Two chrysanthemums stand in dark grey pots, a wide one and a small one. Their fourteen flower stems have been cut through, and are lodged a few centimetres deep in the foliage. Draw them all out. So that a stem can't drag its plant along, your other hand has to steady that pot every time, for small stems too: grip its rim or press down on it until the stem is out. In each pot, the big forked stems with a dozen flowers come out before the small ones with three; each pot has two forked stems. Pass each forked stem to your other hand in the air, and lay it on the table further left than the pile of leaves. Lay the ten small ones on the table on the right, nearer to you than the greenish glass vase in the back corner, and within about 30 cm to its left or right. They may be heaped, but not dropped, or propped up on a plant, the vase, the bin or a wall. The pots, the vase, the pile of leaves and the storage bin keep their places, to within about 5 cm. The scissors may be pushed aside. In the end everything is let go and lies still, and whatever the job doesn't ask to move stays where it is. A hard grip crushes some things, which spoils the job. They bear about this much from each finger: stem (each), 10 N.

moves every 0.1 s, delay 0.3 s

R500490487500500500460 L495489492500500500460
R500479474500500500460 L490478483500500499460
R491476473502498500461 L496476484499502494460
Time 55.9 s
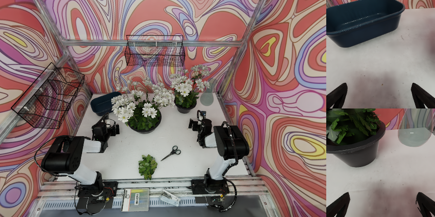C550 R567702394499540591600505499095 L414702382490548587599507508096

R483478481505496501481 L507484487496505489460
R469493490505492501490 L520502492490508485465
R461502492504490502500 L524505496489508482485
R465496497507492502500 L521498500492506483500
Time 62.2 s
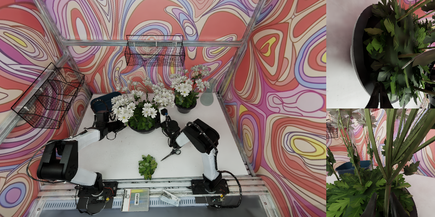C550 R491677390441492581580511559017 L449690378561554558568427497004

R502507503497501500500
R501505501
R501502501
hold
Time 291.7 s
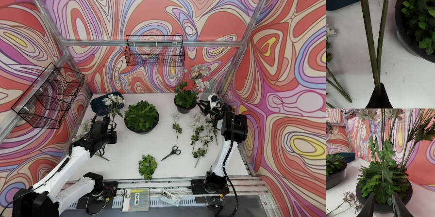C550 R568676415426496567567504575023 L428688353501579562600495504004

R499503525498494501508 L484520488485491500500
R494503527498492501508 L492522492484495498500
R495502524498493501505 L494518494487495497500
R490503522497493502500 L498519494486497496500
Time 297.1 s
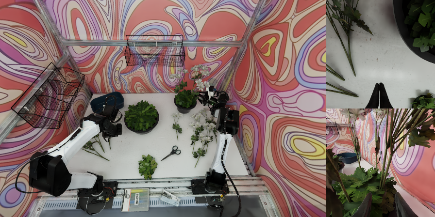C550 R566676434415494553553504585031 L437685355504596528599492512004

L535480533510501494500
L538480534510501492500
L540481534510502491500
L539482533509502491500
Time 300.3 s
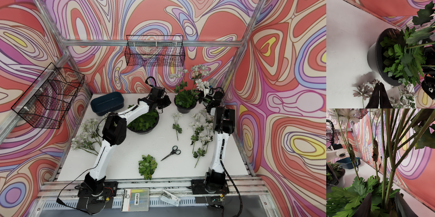C550 R558675439415494553552515584031 L521683420563556554570429492004

R496502502 L521498509504502494500
R496502502 L520498508504502494500
R496502501 L520498507504502495500
R497502501 L518501505504502495500
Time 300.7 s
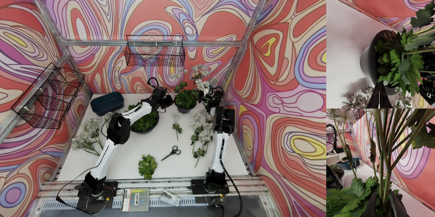C550 R558675440416494553552516584017 L525685423565553555567426492004

R498502501 L519503505503502495500
R498501501 L517502503503502496500
R498501501 L515498503504502496500
L513496501504502496500
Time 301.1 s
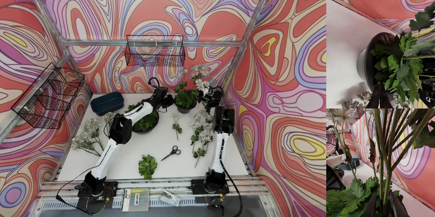C550 R557675440416494554552517584017 L527685425566551555565425491004

L513495501504502496500
L513495501504502496500
L512495502504502497500
L511495501504502497500
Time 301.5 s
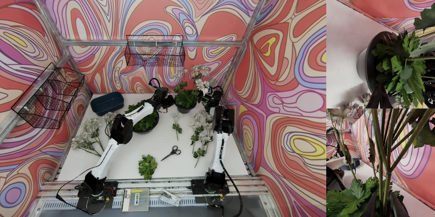C550 R557675440416494553552518584017 L528687425566551555565425491004

L507497501503501498500
L503498501
hold
L499502501
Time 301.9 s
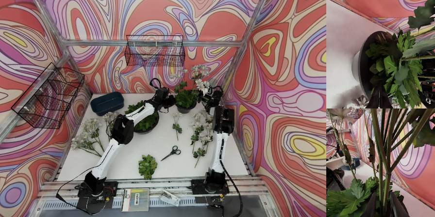C550 R557675440416494553552518584017 L531686425568548555563423488004

L499503501
L499502501
hold
hold
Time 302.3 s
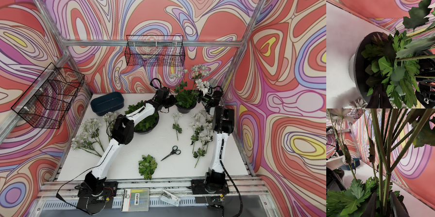C550 R557675440416494553552518584017 L532685425569546555562423487004

L498498500
L499499500
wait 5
L499507500
L499515500
L499519500
L499522500
L498522499498500502500
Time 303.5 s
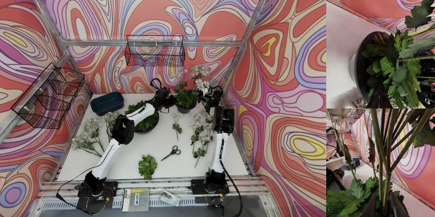C550 R557675440416494553552518584017 L532686426569546556562423487004

L498521498496500502500
L497523497495500503500
L497524497494500504500
L496524496494500505500
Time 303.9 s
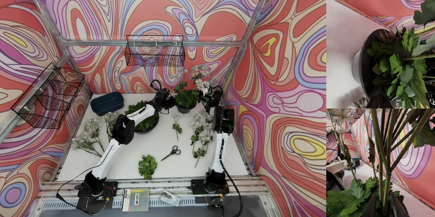C550 R557675440416494553552518584017 L531689425569547555563423487004

L495526496493500505500
L495529495492500506500
L495529495492500506500
R500500500500500500490 L495529495493500505500
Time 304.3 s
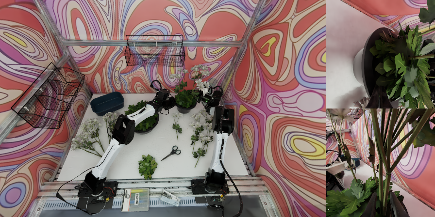C550 R557675440416494553552518584017 L531690425568548555563423488004

R500500499500500500490 L495529495493500505500
L495529495493500505500
L495529494493500505500
L495529494493500505500
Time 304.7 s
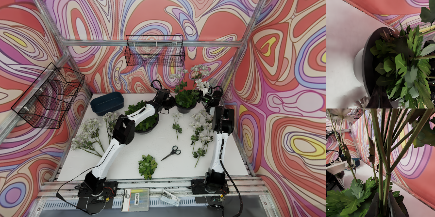C550 R557675440415494553552518584007 L531690425568549554564424489004

L495528495493500505500
L495528494494500505500
L496527494494500505500
L496527494494500504500
L496527494494500504500
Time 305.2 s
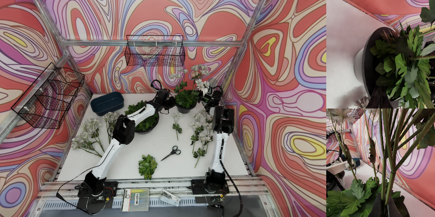C550 R557675440415494553551518584004 L531690425568550554564424489004

L496526495494500504500
L496526494494500504500
L496526495494500504500
L497525495495500504500
R500495501 L497525495495500504500
R501489501 L497525495495500504500
R502472503 L496525495495500504500
R502455504 L496525495495500504500
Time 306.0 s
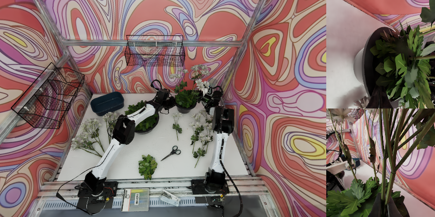C550 R557675440415494553552517584004 L531690425568550554564424489003

R502450504 L496525495495500504500
R502445504503500499500 L496525495494500504500
R501449503506500499500 L496526495494500504500
R500460500506500499500 L496525495495500504500
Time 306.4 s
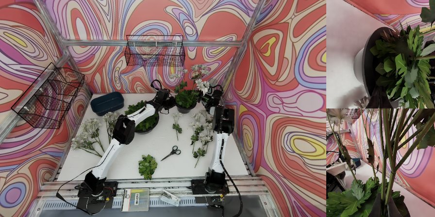C550 R556675440415496553551522583004 L531690425568550554564424489003

R500470499505500499500 L497525495495500504500
R500475498504499499500 L497526495494500504500
R499475498505499499500 L496525495494500504500
R499474498505499499500 L496525495495500504500
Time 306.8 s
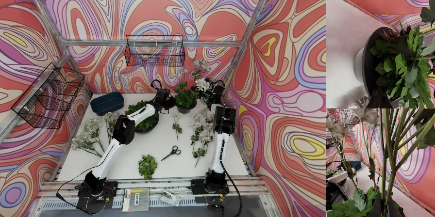C550 R557668442415496553551521583004 L531690425568550554564424489003

R499475498505499499500 L496525495495500504500
R499478497504499499500 L497525494494500504500
R499486498503499499500 L496525495494500504500
R499497498 L496525495495500504500
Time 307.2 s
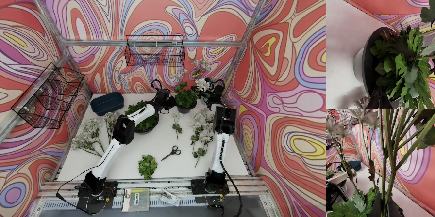C550 R557666442415495553551521583004 L531690425568550554564424489003

R499505500 L496525495495500504500
R499508500 L497525494495500504500
R500508500 L496525495494500504500
R500507500 L496526495494500504500
